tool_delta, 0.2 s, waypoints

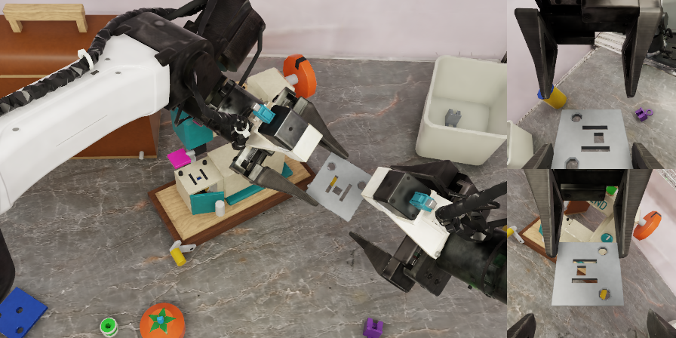R 155 442 278, -57 42 70, 53 -47 71, 81. L 93 438 317, 84 37 -40, -53 45 -72, 57. Camera 681, 3 81 59, 100 -4 0

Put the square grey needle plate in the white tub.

R507498498500503499501 L500500500500500500490
